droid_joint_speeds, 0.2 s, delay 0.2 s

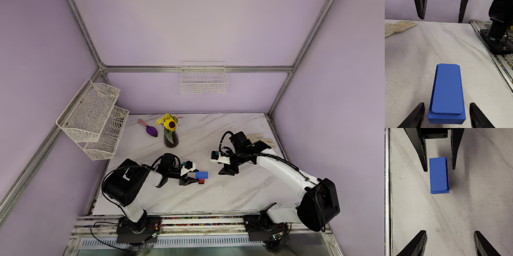R joints 27 79 61 -52 -27 -52, 224 -96 149, 5 53 -84, 99 -10 -1, 55. L joints -29 97 25 37 58 27, 212 23 80, -3 -95 -30, -100 2 5, 51. Camera -127 59 890, 64 -2 -77, -2 -100 1

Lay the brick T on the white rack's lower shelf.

[0.03, 0.00, 0.01, 0.01, 0.02, 0.01, 0.40, 0.01, 0.00, 0.01, -0.03, 0.02, 0.00, 0.44]
